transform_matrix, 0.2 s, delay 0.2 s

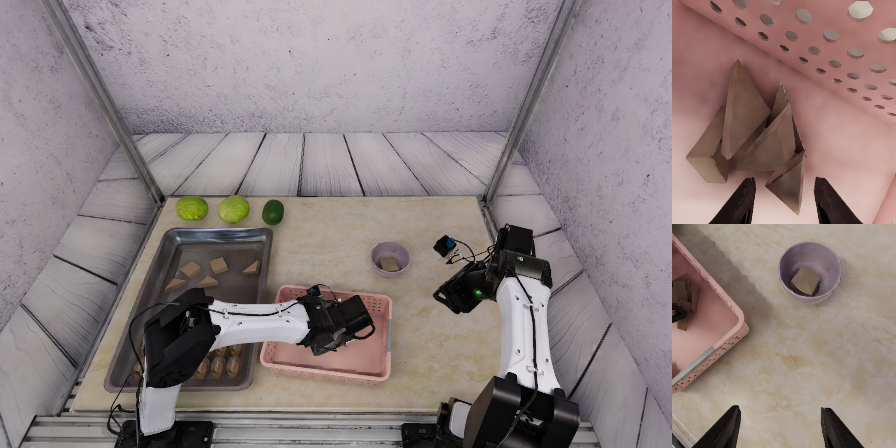R 266 -312 190, 43 37 -82, 64 -77 -1, 55. L 228 -57 37, 39 -9 -92, 33 -91 23, 39. Camera -166 -79 887, 67 2 -74, 1 -100 -2
right matrix: 0.634 0.641 0.433 0.266 0.525 -0.768 0.368 -0.312 0.568 -0.006 -0.823 0.190; gripper: 0.055
left matrix: 0.858 0.332 0.392 0.228 0.396 -0.914 -0.093 -0.057 0.328 0.235 -0.915 0.037; gripper: 0.039

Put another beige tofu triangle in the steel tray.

right matrix: 0.634 0.640 0.434 0.266 0.524 -0.768 0.367 -0.312 0.568 -0.006 -0.823 0.191
left matrix: 0.857 0.336 0.390 0.228 0.400 -0.911 -0.095 -0.060 0.323 0.237 -0.916 0.026; gripper: 0.040
